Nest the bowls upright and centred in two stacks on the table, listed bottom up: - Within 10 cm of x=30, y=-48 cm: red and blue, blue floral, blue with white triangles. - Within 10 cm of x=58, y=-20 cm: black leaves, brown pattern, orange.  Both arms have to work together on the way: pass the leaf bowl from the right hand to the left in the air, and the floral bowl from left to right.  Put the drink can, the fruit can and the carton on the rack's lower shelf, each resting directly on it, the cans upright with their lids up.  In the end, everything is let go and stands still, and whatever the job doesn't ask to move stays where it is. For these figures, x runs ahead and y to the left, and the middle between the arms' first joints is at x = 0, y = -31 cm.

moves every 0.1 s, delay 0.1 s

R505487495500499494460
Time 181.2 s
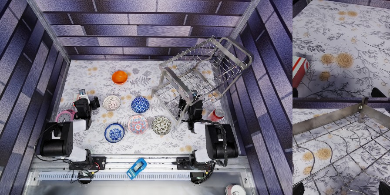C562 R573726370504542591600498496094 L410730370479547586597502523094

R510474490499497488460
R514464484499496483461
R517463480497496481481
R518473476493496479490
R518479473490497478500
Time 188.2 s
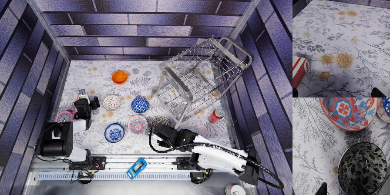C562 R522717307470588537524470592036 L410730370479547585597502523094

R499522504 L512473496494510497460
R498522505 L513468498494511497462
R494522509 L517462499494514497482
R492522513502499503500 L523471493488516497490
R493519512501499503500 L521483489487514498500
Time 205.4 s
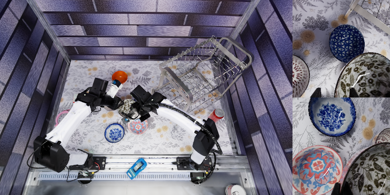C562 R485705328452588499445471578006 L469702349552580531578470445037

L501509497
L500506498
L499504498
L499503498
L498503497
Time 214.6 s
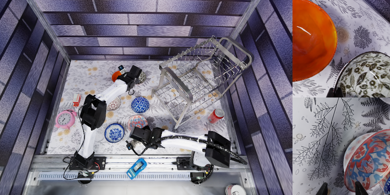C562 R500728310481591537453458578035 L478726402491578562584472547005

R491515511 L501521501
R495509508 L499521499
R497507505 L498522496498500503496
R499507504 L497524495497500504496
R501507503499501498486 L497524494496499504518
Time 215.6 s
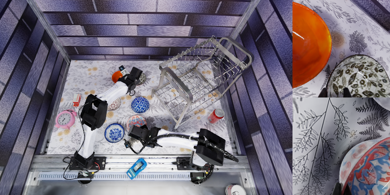C562 R496733313478589539455455577004 L479726404491573568583468545021

R503504498 L490488487493501502500
R503487498 L486477480493505502515
R503469498 L484463476496509500515
R510458496499503498497 L484459467497515499508
R514449496501507501497 L482462463497519498500
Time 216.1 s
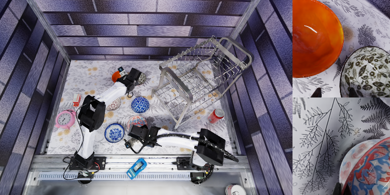C562 R498731312482592536453460578004 L476725398491577563586475544036

R522455496503513505497 L482472463496522498500
R530464497504518506497 L485479464495524498500
R535475504505523506497 L488482464496526498500
R539486510506526504497 L490481463496526497500
R537490521506527503497 L491481462497527497500
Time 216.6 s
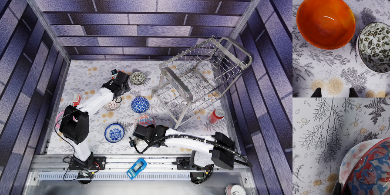C562 R509723309489593536465463586004 L467718382505581558594477524036

R534489531507528504497 L491481461497527497500
R529486539508527505497 L490486458496527497500
R525486541509525505497 L489489456495528498500
R514485530508517505497 L489493455495528498500
R506485519508510504497 L489495453494528498500
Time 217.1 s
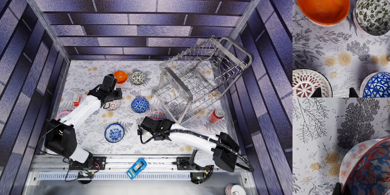C562 R522724318502593537492464593004 L461714368521583551597477497036

R499486512508504504497 L489497452494528498500
R497486510508503504497 L490497451494528498500
R497486510508503504497 L490498450494528497500
R497486509508503504497 L490499449494529497500
R497486509507502504497 L490501448494528497500
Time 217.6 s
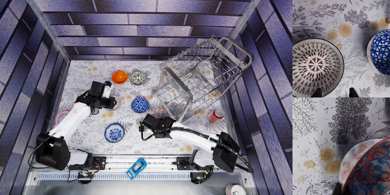C562 R524724320504593538497462593004 L454714353533586538593477471036

R497488507506501503497 L491501447494529496500
R496491505504501503497 L496499459495522496500
R496495503 L497498462495520495500
R496497502 L498498465495519495500
R496497501 L496499464495517495500
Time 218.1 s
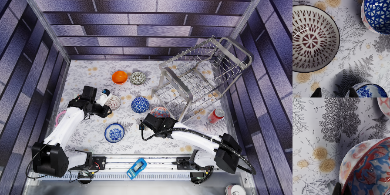C562 R524722322503590542499458591004 L449716339541588523582476449036

R497497500 L499497471496514495500
R497498500 L501496473497512495500
R498499500 L502495476497511494500
L501495476497509494500
L501495478497508494500
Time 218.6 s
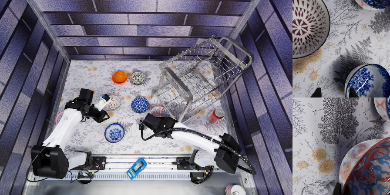C562 R524721322502590543500457590004 L446718333542589516575475439036

L502495479497508494500
L502495480497507494500
L502495480497507494500
L502494481497506494500
L504493484497504494500
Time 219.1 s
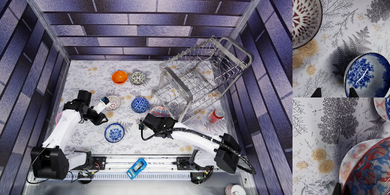C562 R523721322502590543500457590004 L445719329543590511570474434036

L505493487497503494500
L506493489498502494500
L506492489498501494500
L506492490498501493500
L506492490498501493500
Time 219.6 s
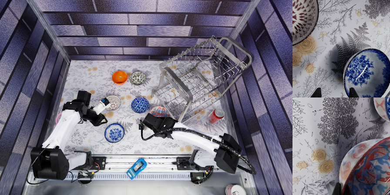C562 R523721322502590543500457590004 L444718328543590510569474432036

L505494491498500494500
L504496494498500496500
L503498496
hold
hold
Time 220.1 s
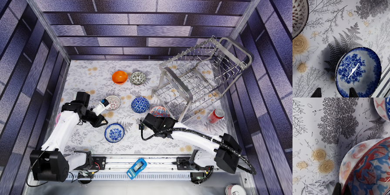C562 R523721322502590543500457590004 L446717325548587508567469433036

hold
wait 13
R501511499501500501497 L502514499
R501523499503500502497 L504527497
R502530498503500502497 L507538494
R505532497503500502497 L509539495
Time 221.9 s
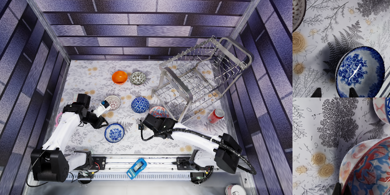C562 R523724322500590544500456590004 L446722324549587507568467434036

R502524500503500502497 L509531500503501501500
R500520502503500502497 L508524503504500500500
R500513502 L505513506504500500500
R502510501 L504507505
R504509500 L503503505
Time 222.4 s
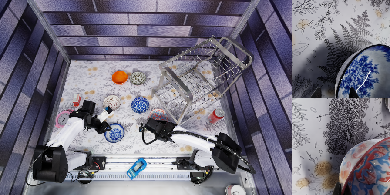C562 R523731322497589546501454589004 L448732322549587508568468434036

R506510499 L502503502
R507510498500501497519 L502504500499501501486
R508511497500501496519 L502504499499501501486
R508510497499501496514 L502504498499501501470
R507509496499500496500 L501502499499500501477
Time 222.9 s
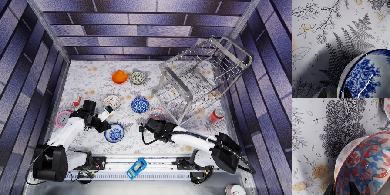C562 R522731323496588548502452588021 L449733323549587509567469433007

R505494489498500497500 L499502499499500500493
R504478483 L499502499
R502472483 L499503499
R493455485498498503514 L499486499
R486445485496494505514 L499469499
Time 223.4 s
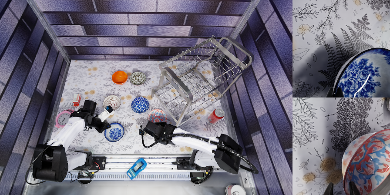C562 R522728319497588547499453588024 L449733323549587508567469433005

R477439486493488507508 L503454504
R471439486490484509500 L511442510
R472449486489481508500 L519449514
R473459485488481506500 L524461513
R482476486489485502500 L519477508497499498496
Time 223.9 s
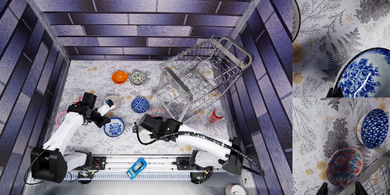C562 R509703316478588541490456589035 L453718328547588509567472431005

R480482487489485502500 L520481512497498498496
R476482488490484504500 L523478518499497498496
R467479489490482507500 L528473524500498497496
R461479489490482509500 L530470527501498497496
R472486490491486506500 L521476519501498497496
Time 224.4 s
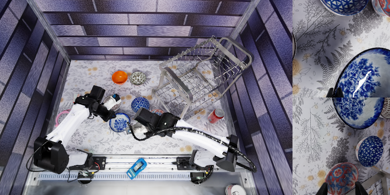C562 R500697314469590530477462590035 L460714333545589506567471432005

R474491490492487506500 L512483509501498497496
R475493490492488506500 L505488502500498497496
R473493491492488506500 L504488501501499497496
R477492493494491506500 L504488501501499497496
R479492494495492506500 L504488501501500497496
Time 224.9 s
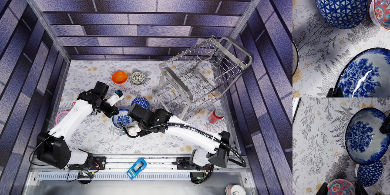C562 R490696312462591519467468589035 L463712336545589507568470433005

R481492494496493507500 L504488502502500497496
R481492495496493507500 L504490502502500497496
R482493495496494506500 L504493500501500497496
R482492496496494506500 L503495499
R483492496496494506500 L503495499
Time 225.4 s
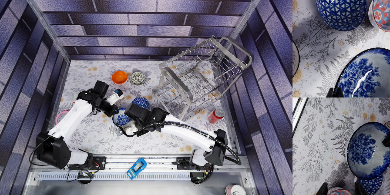C562 R486697312459590515463469588035 L464710337546589507569470434005

R484492496496494506500 L502496499
R485492496496494506500 L501497500
R487491496497495505500
R490491496497496505500
R492490497497497505500
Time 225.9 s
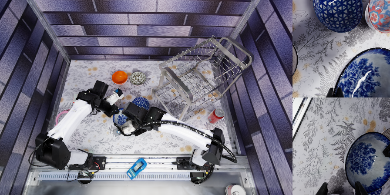C562 R482697312457590511460470587035 L464709337548588508568469433005

R493491497497498504500
R493491497498498504500
R493491497498498504500
R495493498498498503500
R497496498498499502500
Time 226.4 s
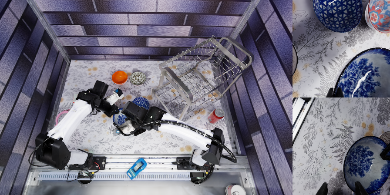C562 R481696311454588510460470586035 L464709337548588508568469433005

R498499498
R500501499
hold
hold
hold
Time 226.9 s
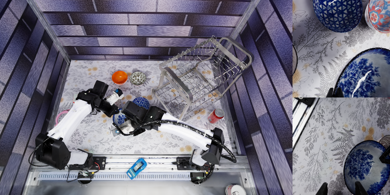C562 R480695310453588508459470586035 L464709337548588508568469433005

R496510505498500501500
R493518508495500501500
R492521509495500501500
R495525508496500500500
R497523504497499500500
R498521503
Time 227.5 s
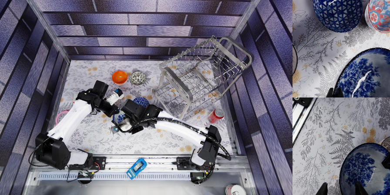C562 R477700313452588505460473588035 L464709337548588508568469433005

R498518504
R500516504498500500500
R500514503
R501515503
R502516502
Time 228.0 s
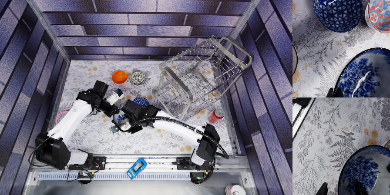C562 R476704314451587503459474588035 L464709337548588508568469433005

R502518502
R503515502
R503511502
R504509501
R504508501
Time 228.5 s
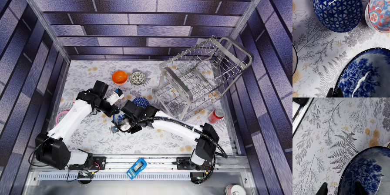C562 R475706314450587503459474588035 L464709337548588508568469433005

R504509500
R505509500499501499486
R504508500499501499486
R503504500500501499471
R500499500501500500478
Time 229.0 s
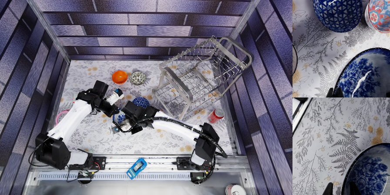C562 R476709315451587502459475588015 L464709336548588508568469433005

R500499500500500500493
R501499500500500500494
R501499500500500500494
R501499500500500500494
L500500500500500500526
L500500500500500500526
L500501500500500500519
R498497501 L499503499
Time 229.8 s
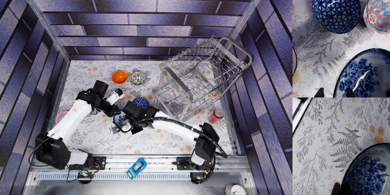C562 R477710314453588502459476588006 L465708337549587508567469433030

R497496501 L495489502
R497496502 L492475505
R497496502 L491470506
R497496501 L481477506498498503536
R497496501 L472489503494496505536
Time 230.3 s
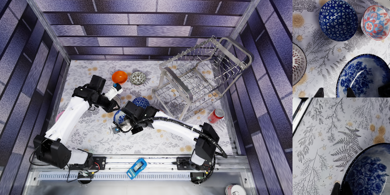C562 R477710314453588502459476588006 L464699341550586513568471432039

R497496501 L462503505493493507518
R497497501 L458512508494492507500
R498497501 L456519508495491508500
R499497501 L455522510495491509500
R512493503501507500494 L455523510496491510500
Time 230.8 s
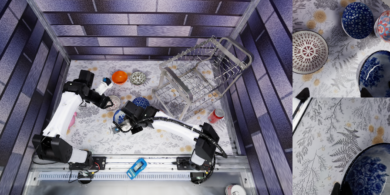C562 R477709314452588502459476588006 L451697347545588517576472442065

R526487506502513500494 L455525510495491510500
R539485508502519499494 L454524511496490510500
R547483511503523499494 L454524512496490510500
R550488511503525498494 L454524513497490510500
R551495511502525496494 L454523514497490510500
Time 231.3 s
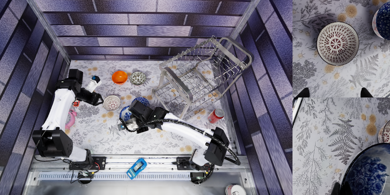C562 R486704316451586512474473593006 L435703353535591520586477455065

R553503511501526495494 L454522515497490510500
R552506511501526495494 L454521515497490510500
R553510511501526495494 L453519517498490510500
R552511511501526495494 L453517517499489510500
R551514511502525495494 L452517517499489510500
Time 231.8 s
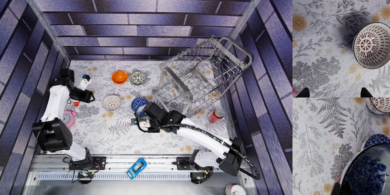C562 R506704320459587527504472596006 L417710360524594523594484470065

R550516511502525495494 L453517517499489509500
R536513508502518495494 L452517517498488509500
R522507506502512496494 L453517516498488509500
R510503504502506497494 L466513510498491508500
R508503503502504497494 L469512508498492507500
